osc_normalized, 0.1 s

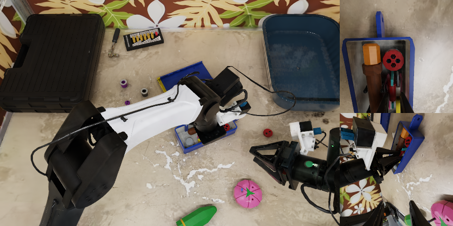R 221 -152 120, 43 75 -50, -25 -43 -87, 36. L 318 -52 37, 12 -20 -97, -92 -40 -3, 16. Camera 18 24 703, 47 5 -88, 3 -100 -4

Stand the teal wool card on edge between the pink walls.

[0.000, 0.000, 0.000, 0.000, 0.000, 0.000, 0.24, 0.000, 0.000, 0.000, 0.000, 0.000, 0.000, 0.36]
